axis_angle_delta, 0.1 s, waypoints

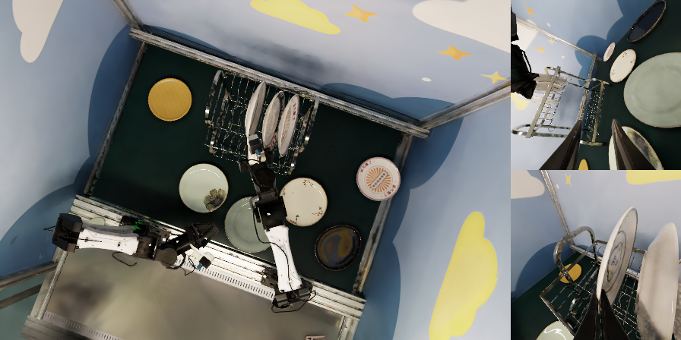R 444 9 392, 75 60 -28, 60 -79 -10, 5. L 132 30 210, 70 -69 -18, -41 -19 -89, 42. Camera 292 -72 1457, 7 3 -100, 34 -94 0

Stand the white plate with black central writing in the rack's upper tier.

right position: -0.7 0.5 -1.4; rotation: -0.99 0.12 0.01 3.2; gripper: 0.0
left position: -0.2 0.3 -1.4; rotation: 0.96 0.27 -0.02 1.8; gripper: 4.2
